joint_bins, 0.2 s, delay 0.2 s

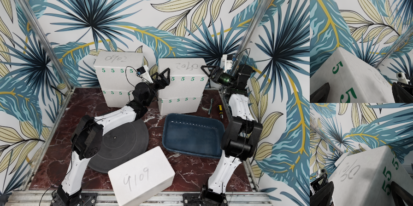R joints -19 114 99 15 -67 42, 546 -327 352, 67 74 -1, 54 -50 -67, 94. L joints -41 127 103 40 -13 -40, 523 -100 350, 86 -45 25, -49 -55 68, 94. Camera -109 -55 877, 63 -1 -78, 0 -100 2

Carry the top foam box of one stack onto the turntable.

129 120 127 124 126 135 255 123 114 123 114 118 130 255
